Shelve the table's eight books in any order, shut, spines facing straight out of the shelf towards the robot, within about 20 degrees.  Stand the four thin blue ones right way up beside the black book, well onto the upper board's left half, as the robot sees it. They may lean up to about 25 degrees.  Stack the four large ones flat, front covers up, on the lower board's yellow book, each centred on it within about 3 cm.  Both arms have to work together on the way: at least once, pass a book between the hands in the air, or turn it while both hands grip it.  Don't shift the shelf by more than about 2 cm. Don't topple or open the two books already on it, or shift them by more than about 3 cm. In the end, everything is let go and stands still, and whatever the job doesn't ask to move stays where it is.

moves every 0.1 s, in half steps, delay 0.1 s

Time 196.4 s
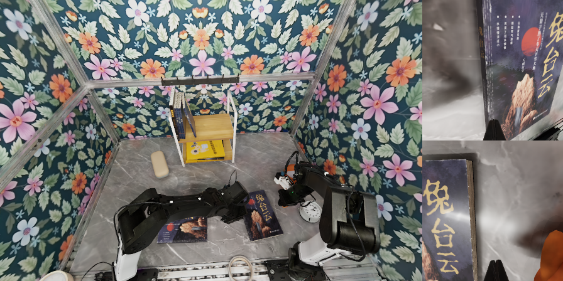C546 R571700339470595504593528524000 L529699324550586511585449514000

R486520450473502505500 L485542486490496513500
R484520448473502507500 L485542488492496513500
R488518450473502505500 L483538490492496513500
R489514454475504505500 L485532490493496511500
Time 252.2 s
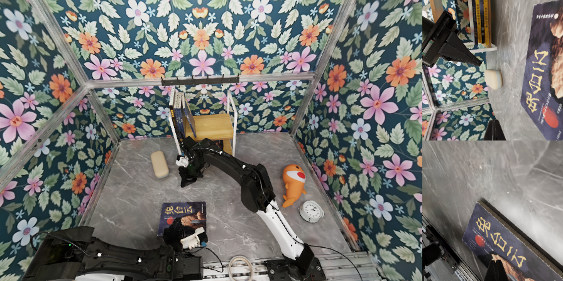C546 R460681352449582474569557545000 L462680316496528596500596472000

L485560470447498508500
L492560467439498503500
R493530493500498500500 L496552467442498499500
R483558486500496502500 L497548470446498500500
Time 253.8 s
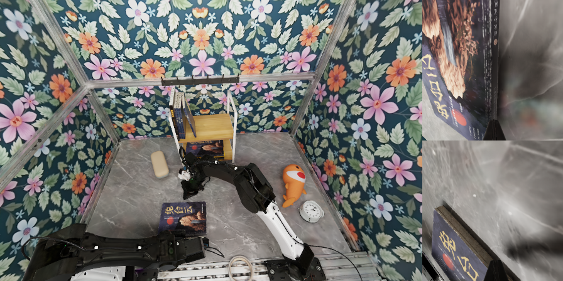C546 R460703348450582471568558544000 L462703305494584553503554416000

R521576472495500475500 L494548497490506499500
R527582461491500473500 L510528503494506495500
R527578457485498472500 L521516510495506493500
R529578455483498472500 L514508520498504496500
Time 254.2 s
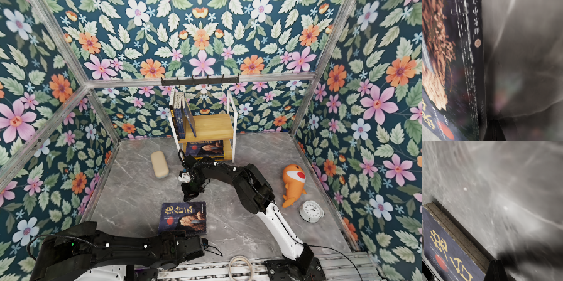C546 R461706346453583470570556545000 L461707306494585552502552415000

R532578451479498471500 L509506527500504498500
R533582443477498469500 L505498541510500497500
R534586433473496469500 L506488555519496496500
R531582423469494470500 L499480562530494497500
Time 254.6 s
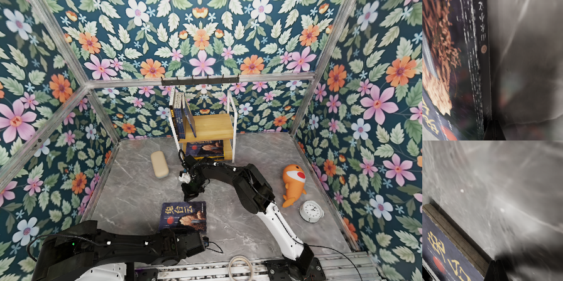C546 R461706346453583471570555545000 L462707308494585552501552414000

R530580415465492472500 L496470568538492498500
R530580411463492472500 L497470564540492499500
R528580409461492471500 L501462564541490497500
R529580407461492471500 L504454567543490495500
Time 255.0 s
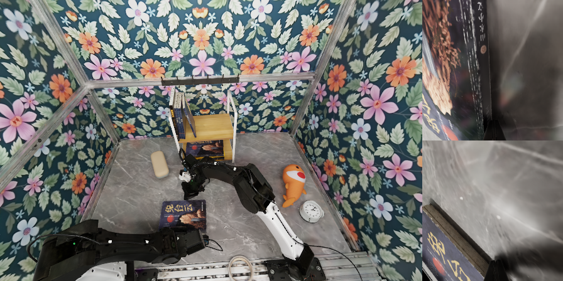C546 R461706348452583473570555545000 L461707310493584553500553415000

R529580403461492471500 L508450567543490493500
R531580403461492471500 L512446568543490491500
R531580401461490471500 L514440570544490489500
R531580401461490471500 L516440568544490489500
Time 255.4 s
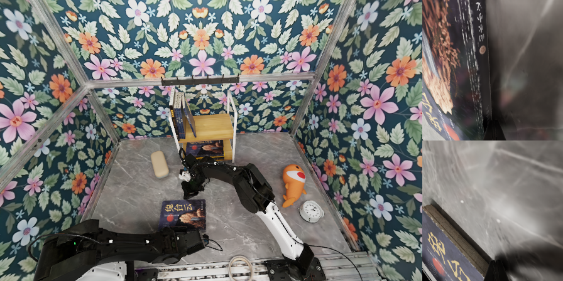C546 R460706349451583474570555545000 L461707311493583555500555416000

R532580399461490471500 L518436569542490487500
R532580399461490471500 L522430569542488485500
R532580399459490471500 L523430567542488485500
R532580399459490471500 L523430567542488485500
R532580399459490471500 L523432567542488483500
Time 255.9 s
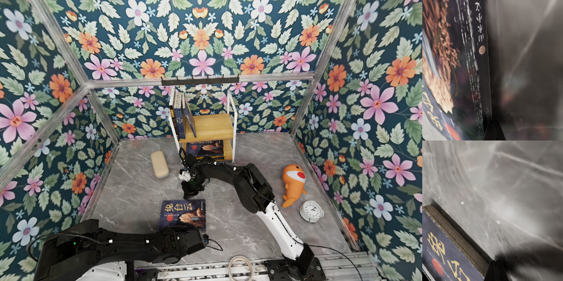C546 R460706349451583474570555545000 L461707311492583555499555416000

R532580399459490471500 L523434567542488483500
R532580397459490471500 L523434567542488483500
R532580397459490471500 L523434567542488485500
R532580397459490469500 L523434567542488485500
R532580397459490469500 L523436567542488485500
R532580397459490471500 L523436567542488483500
R551598389456492459500 L506430575548488485500
R551598389456492459500 L506430575548488485500
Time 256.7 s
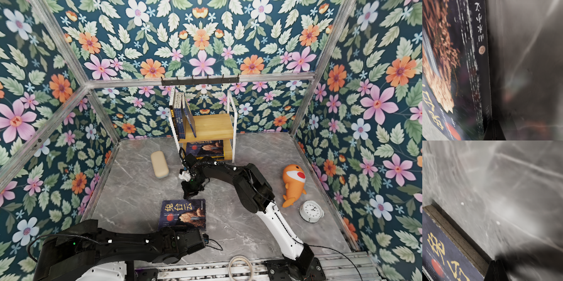C546 R460706349451583474570555545000 L461706311492583555499555417000

R551598387456492459500 L506432573546488485500
R549596385454492461500 L506440571546488487500
R550596383454490461500 L504444569544488489500
R550596381454490461500 L504444567544488489500
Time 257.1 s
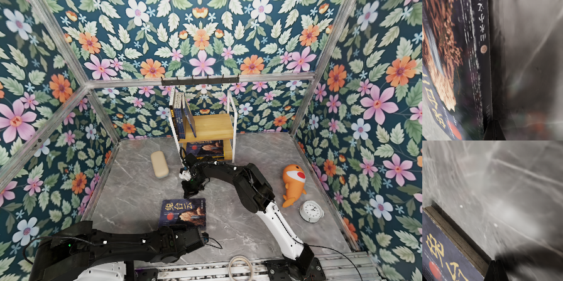C546 R460706350451583475570555545000 L461705312494583556501556417000

R550598381454490461500 L504444567544488489500
R550598381454490459500 L506444567544488489500
R550596381454490461500 L506444567544488489500
R550596381454490461500 L506444567544486489500
R550598381454490461500 L506444567544486489500
R550598381454490459500 L506444567544488489500
R550598381454490459500 L506444567544488489500
R550596381454490461500 L504444567544488489500
R500500500500500500500 L500500500500500500500
hold
R501504494
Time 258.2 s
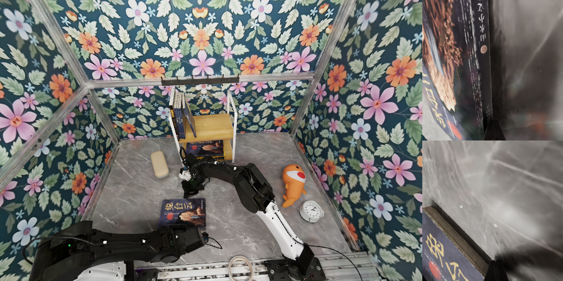C546 R460706350450583475570555545000 L461705312494583556500556417000

R503506490 L502498504
R503506490
R501506490
R503506490 L504500500
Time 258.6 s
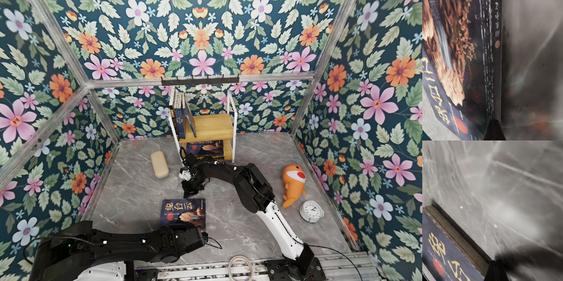C546 R460706350450583476570555545000 L461704313493582557500557418000

R504510478483494494500 L517504496489500487500
R508514467469488488500 L529510491481500476500
R517534476476490483500 L521522488482500482500
R530566481483496476500 L514534485487502488500
R543580477485498472500 L511532489491506493500
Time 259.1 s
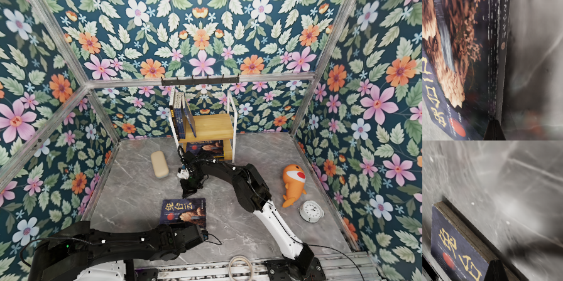C546 R459704349452582470569557545000 L461705313495584555505555417000

R545584473483500470500 L511530495493506495500
R546584465481498470500 L509520513501502494500
R547584459478498467500 L507510529509500495500
R542580448473496471500 L503500541516496498500
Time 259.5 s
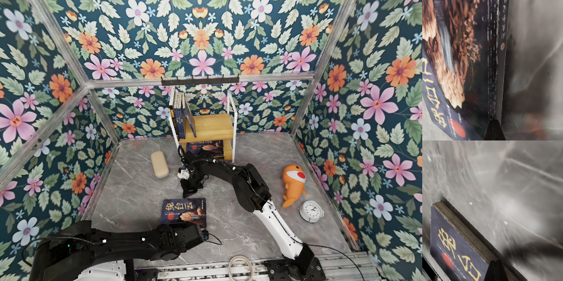C546 R459704350452582469569557545000 L462705313495583555504555417000

R535578438471494473500 L499494546522494499500
R534576431469494472500 L497490548524494501500
R532576429469494472500 L499482548524492499500
R532578429469494472500 L501476548527492497500
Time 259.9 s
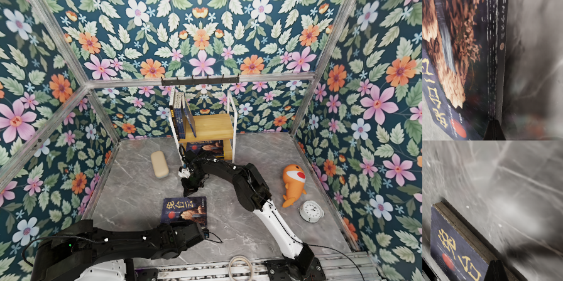C546 R460704351452582470569557545000 L463705315496582557504557418000

R532578427469492472500 L501472548527490497500
R532578427471494473500 L502466551529490495500
R532578427471494473500 L506462553529490493500
R532578427471494473500 L508458553531490493500
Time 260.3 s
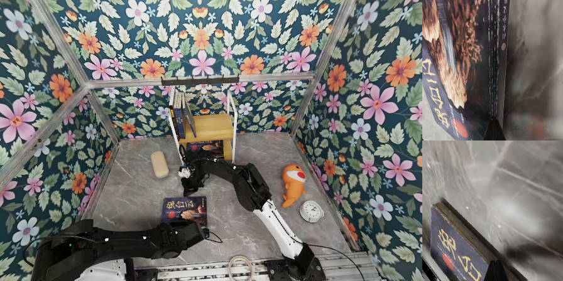C546 R460704351452582470569557544000 L463704317496580559505559420000

R532578435473494471500 L510468533521496494500
R534578451479496473500 L508480515510500497500
R533576461483498474500 L503488506
R527564475486498478500 L504490502
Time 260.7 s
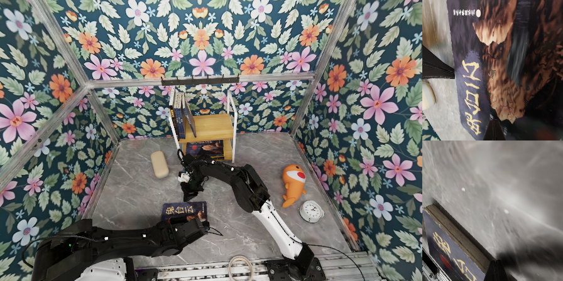C546 R461706345455581462570558542000 L463700322494575566509566426000

R526558483492498479500 L504490502
R526558483494498481500 L504492502
R526558483494498481500 L504492502
R526558483494498481500 L504492502
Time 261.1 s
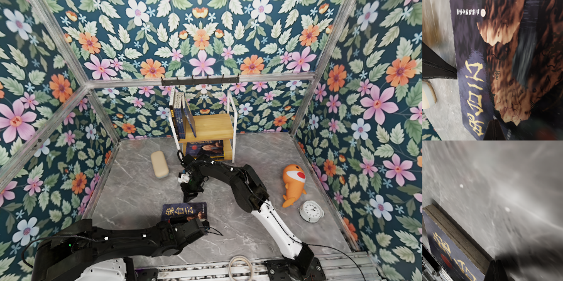C546 R461706344456580461570559541000 L463700322494574566509567426000

R524556485494500481500 L504492502
R526558485496500481500 L504492502
R526556487496500481500 L504494502
R526558487496500481500 L502496502
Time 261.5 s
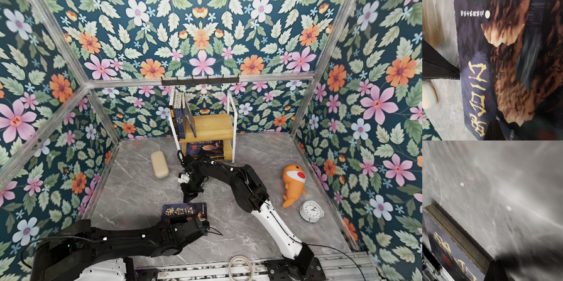C546 R460706344455580459570560540000 L463699322495574567510567427000

R526558487496500479500
R526558487496500479500
R525556489496500479500
R525556489496500479500
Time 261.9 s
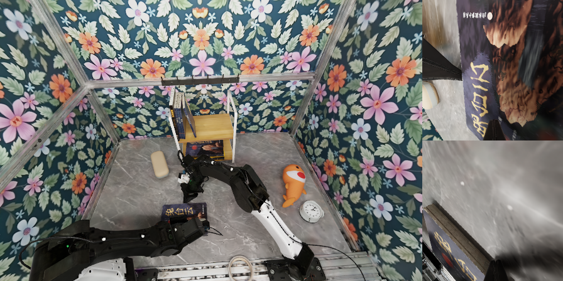C546 R460706344455579459570560540000 L463699322495574567509567427000

R525556489496500479500
R525556489496500479500 L499506474490500501500
R525556489496500479500 L496510447480500502500
R525556489496500479500 L492516427472500503500
R525556489496500479500 L488522412465498504500
R526556487496500479500 L489522406465498504500
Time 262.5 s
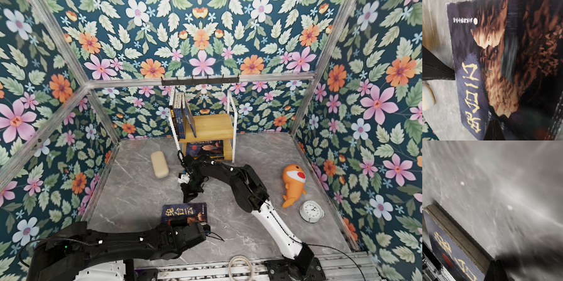C546 R460706344455579459570560540000 L464699317497577564507564423000

R525556489496500479500 L495520403466500502500
R525556489496500479500 L492532427473498503500
R525556489496500479500 L487546452479496504500
R525556489496500479500 L481554472485496504500
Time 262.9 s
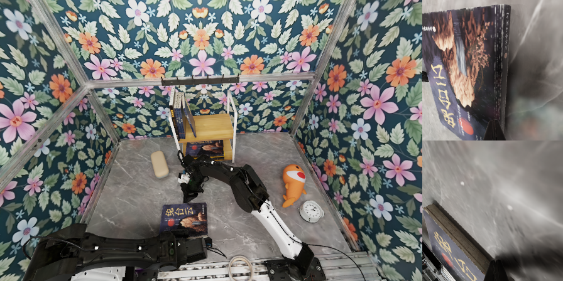C546 R460706344455579459570560540000 L466701305500583555505555417000

R525556489496500479500 L480562480487498507500
R526556487496500479500 L478556485491498507500
R525556489496500479500 L481546490495498507500
R525556489496500479500 L492532499496498504500
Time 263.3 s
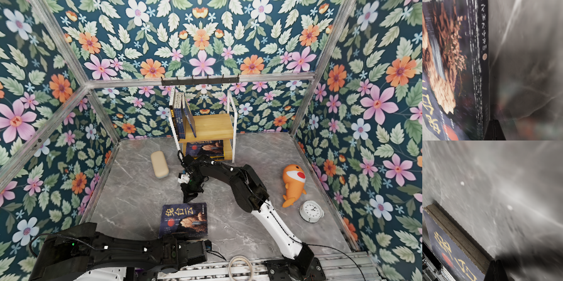C546 R460706344455579459570560540000 L466706304499584554505554416000

R525556489496500479500 L497520506496498502500
R525556489496500479500 L494514513500498504500
R525556489496500479500 L486512517501498508500
R529556475492498479500 L485500528511494507500
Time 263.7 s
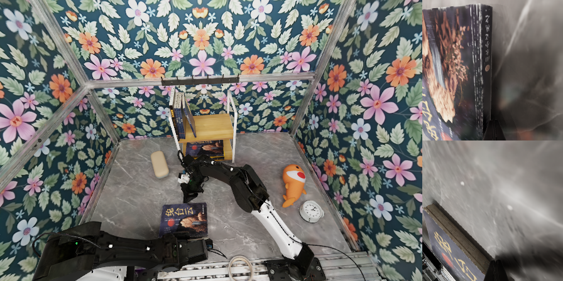C546 R460706344455579459570560540000 L467707306501584554507554416000

R533556461487496476500 L483486540521492506500
R533556461487496476500 L483486540521492506500
R533556453483494476500 L482478552530490505500
R536558446481492474500 L481470564538486506500
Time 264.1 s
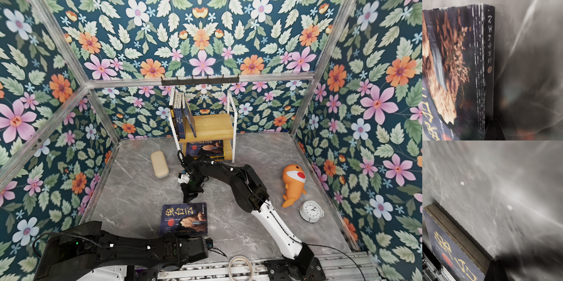C546 R460706344455579459570560540000 L467707306501584554506554416000

R537558444481492474500 L480468566540484505500
R535558444481494474500 L476468566539484508500
R535558444481494474500 L472468565539484510500
R535558444481494474500 L470460567541484511500
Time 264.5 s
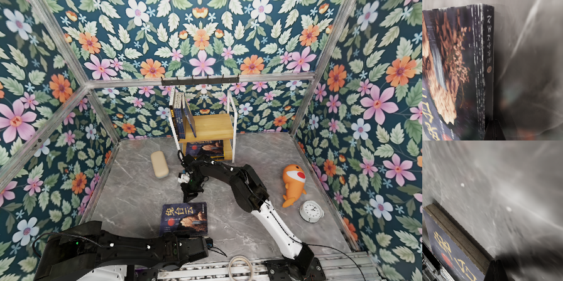C546 R460706344455580460569560540000 L467707307501584555506554416000

R534558446481494474500 L470454569543484513500
R535558444481494474500 L468448569545484513500
R535558444481494474500 L468448569545484513500
R535558444481494474500 L472444571545484511500
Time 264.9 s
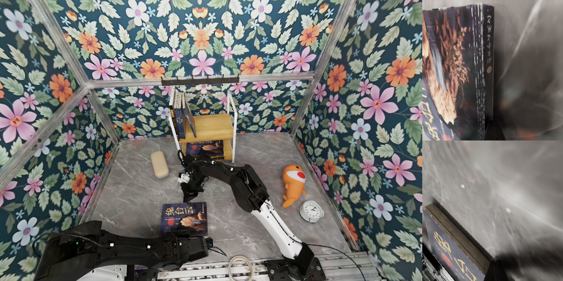C546 R460706345455580460569560541000 L467707307500584555506554416000

R535558442481494474500 L478440572545484507500
R535558442481494474500 L481434574548484505500
R535558442479494473500 L482434572548484505500
R535558442479494473500 L484436573548482503500
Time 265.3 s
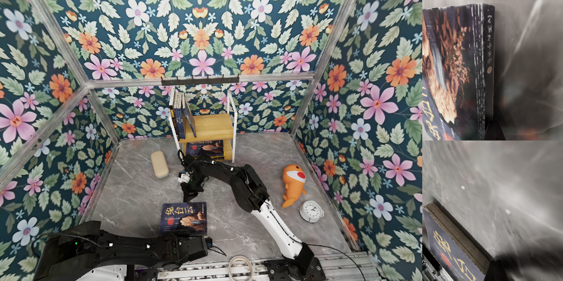C546 R460706345454580460569560541000 L466707307500584555505555416000

R537558442479494473500 L484438573548482503500
R535558440479494473500 L484440573548482503500
R535558440479494473500 L486440573548482503500
R535558440479494473500 L486440573548482503500
R535558440479494473500 L484440573548482503500
R535558440479494473500 L486440573548482503500
R535558440479494473500 L486440573548482503500
R537558440479494473500 L487432577547484507500
R537558440479494473500 L491426579549486512500
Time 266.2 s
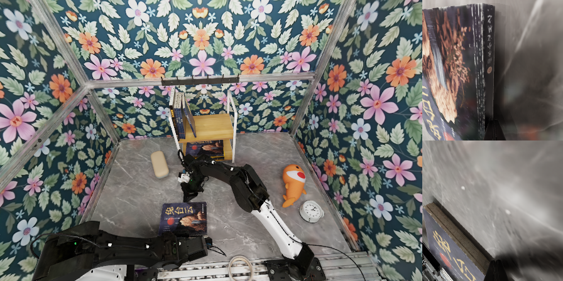C546 R460706345454580460569560541000 L466706307500584555505555416000

R535558440479494473500 L479416578549486516500
R535558438479492471500 L468408573550486520500
R535558436479492471500 L462402566555486516500
R537558436479492471500 L465398560561486513500
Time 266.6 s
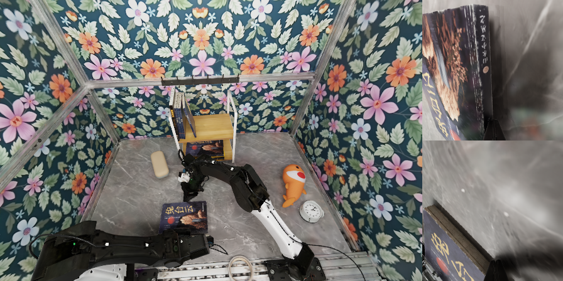C546 R460706346454580461569560541000 L467702308498583555502555417000

R535558436479492471500 L467400557563488511514
R535558438479492473500 L470406551563488511507
R532558447483494474500 L480424548560488505509
R529558455487496476500 L489438547561488499500
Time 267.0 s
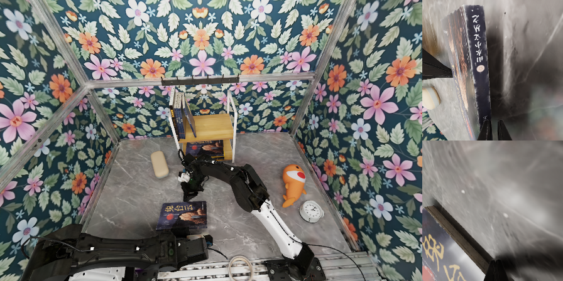C546 R460706346454580461569560541000 L467693310499574567500567426007

R528556463489496477500 L481460544556490504512
R527556471491498477500 L469476545551490510509
R527554475492498479500 L469488543547492513512
R525554479494500479500 L473496539542496517508
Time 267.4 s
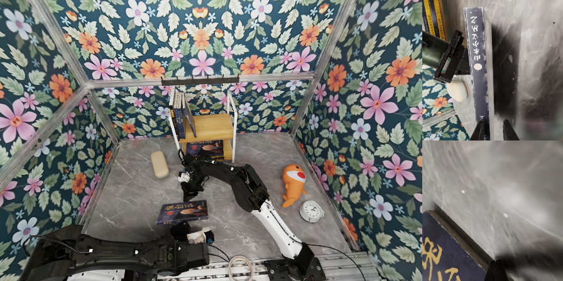C546 R460706346454580461569560541000 L468686315501556583504583444020

R522554480494500479500 L474504537538498518508
R522554482496500481500 L476510535532498518500
R520554482496500481500 L478510532524498515500
R520554482496500481500 L483512526517498514500
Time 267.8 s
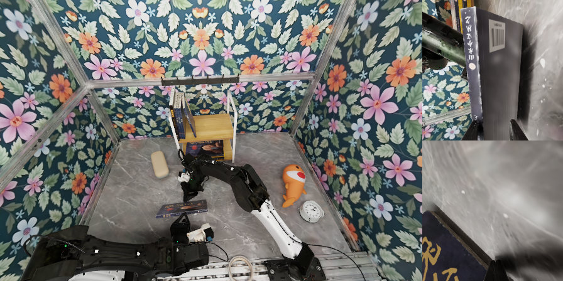C546 R460706346454580461569560541000 L468682320500537593503593463029

R520554482496500481500 L482508518509498513511
R520552482494500481500 L482506514505496513511
R520552480494500481500 L483502510503496510506
R520552480494500481500 L485498508505496509500
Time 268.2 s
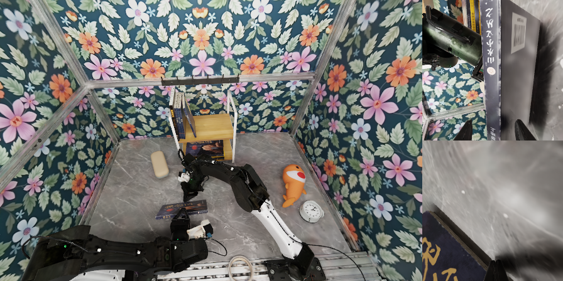C546 R460706346454580461569560541000 L467681323498531595501595469040

R522554482494500481500 L485496508505496507500
R522554480494500481500 L485490508506494501512
R522554480494500481500 L485488510506492497512
R522554480494500481500 L485486510507492495506
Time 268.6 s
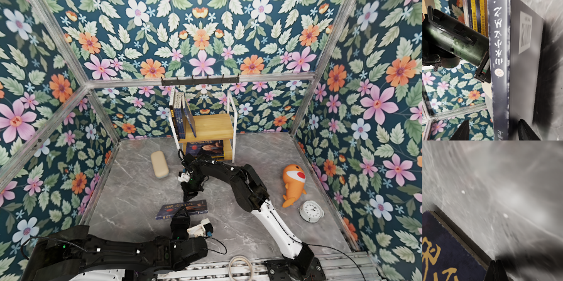C546 R460706346454580461569560541000 L467680324497530595501595470048

R522554480494500481500 L485492508506492499500
R522554480494500481500 L487494505506494501500
R522554480496500481500 L488498503506496501500
R522554482496500481500 L490498503504496500500
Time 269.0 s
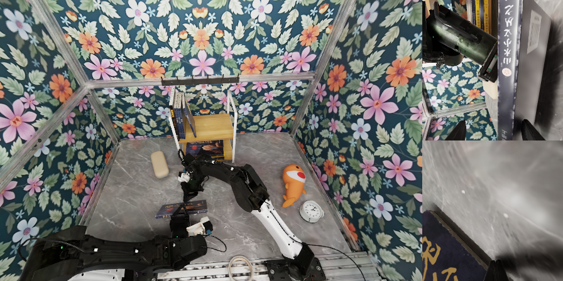C546 R460706346454580461569560541000 L466679325497529596503596471052

R522554482496500481500 L490500503504496500500
R522552482496500479500 L488502503504496502500
R522552482496500479500 L488502503
R522552482496500479500 L490502501
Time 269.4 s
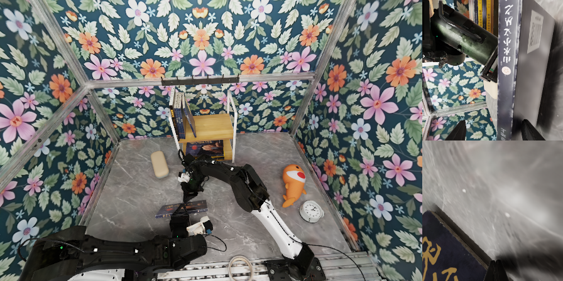C546 R460706345453579461568561541000 L466678325496528596504596472052

R522552484496500479500 L492502501
R522552482496500479500 L494502501
R522552482496500479500 L496504500
R522552482496500479500
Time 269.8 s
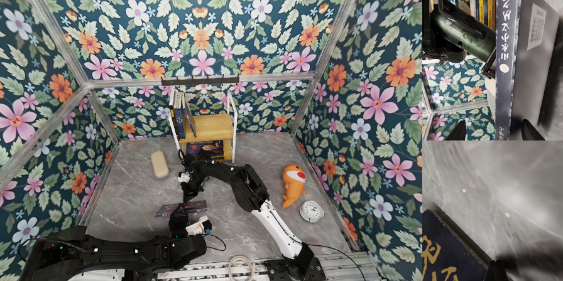C546 R460706345453579461568561541000 L465678325495527596503596473052

R522552484496500479500
R522552482496500479500
R522552482496500479500 L502512498482496498500
R522552484496500479500 L504524496466490494500
R522552482496500479500 L514534498457492491492
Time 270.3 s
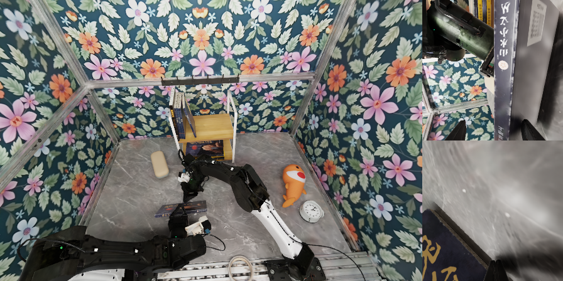C546 R460706345453579461568561541000 L464678325493529596503596471052

R522552482496500479500 L521546494451498488492
R522552484496500479500 L513552489455502491487
R522552484496500479500 L512552487459502491492
R522552482496500479500 L519540478471504493482
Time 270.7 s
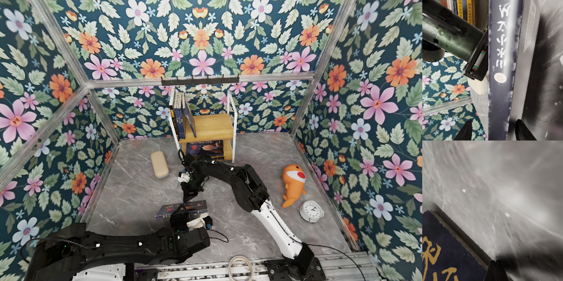C546 R460706345453579461568561541000 L465682326491545589508589456038

R522552482496500479500 L528528467481506494485
R522552484496500479500 L527520475493506493477
R522552484496500479500 L526516487499504490484
R514532498497500488500 L514506498503500492489
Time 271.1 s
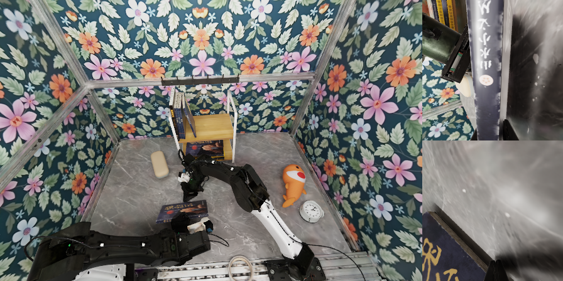C546 R460706345453579461568561541000 L466688322494553585506585448015

R507512511500500498500 L503490508511496495493
R497492524502502504500 L499486512512494499488
R492472537505502513500 L493486511512494503488
R496474550502506514500 L494468515518490498488
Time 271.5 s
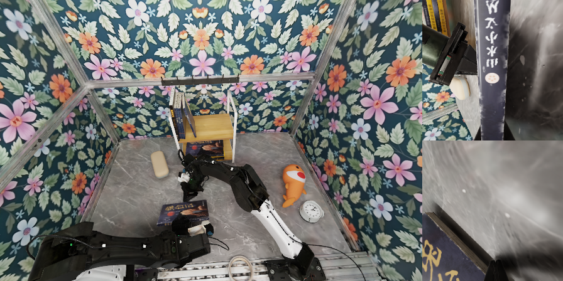C546 R460706345454579460568560541000 L467690321495555584506584446012

R501476561500508514500 L498452522525488495490
R496458568512512519500 L496444516533488496490
R492438574522516523500 L495442509536488498490
R486422573531518528500 L496444502540490499490
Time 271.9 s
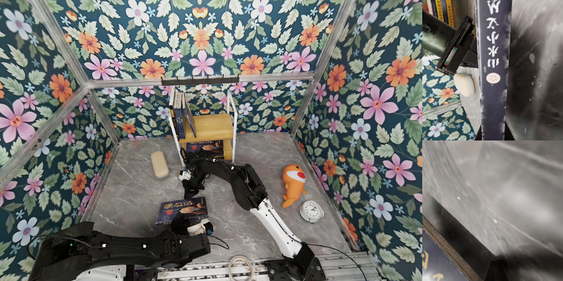C546 R461706349452577458568563537000 L466687322493550587507587451012

R481402578541520529500 L494444497542490501490
R500380574535522530500 L499442494544492499490
R514360570529524531500 L503436490547494497490
R511366564525520531500 L507442495537496496490
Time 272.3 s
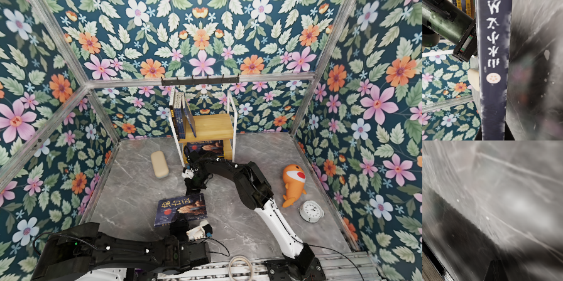C546 R463704351447577465569563535000 L465684320491537592507593463012

R513364560520520533500 L511442493535498494490
R513388542517516526500 L507464493524498499490
R522408523512514521500 L505480491518500504490
R516416516510512519500 L503492490511500505490
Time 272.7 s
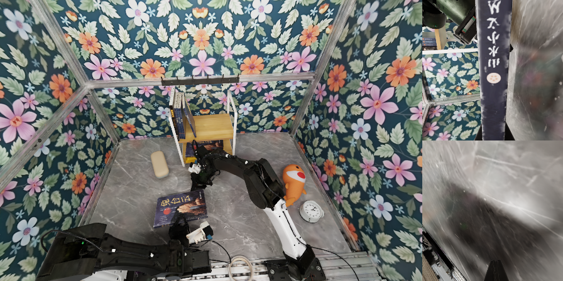C546 R470697353444577470571564529000 L466680319491527596509596474012

R503418525514510522500 L501488494509500505490
R499420526514508520500 L500486496507500505490
R499420524514506520500 L502486498507500505490
R503422523514506520500 L502488496507500505490
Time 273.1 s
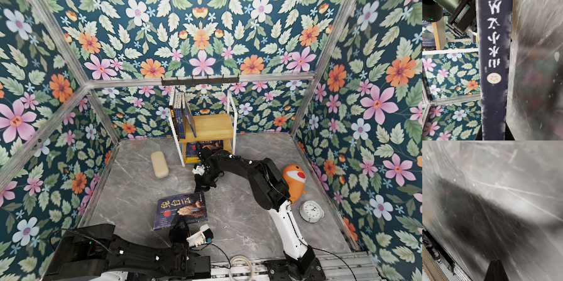C546 R474697351444577470573563526000 L466681317491526596508596474012

R504424521512506517500 L502492498505500507490
R502426520512506517500 L500492498505500507490
R502428518512506517500 L500492498505500507490
R504430517510506515500 L500494498505500509490
